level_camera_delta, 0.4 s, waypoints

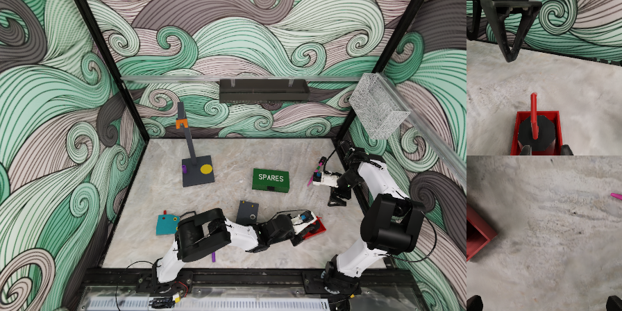R 409 763 425, -16 99 6, 35 0 94, 93. L 288 773 297, 91 27 31, 32 0 -95, 23. Camera 879, 0 77 64, 100 0 0

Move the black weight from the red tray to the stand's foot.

R500500500500500500500 L514511513499498503499
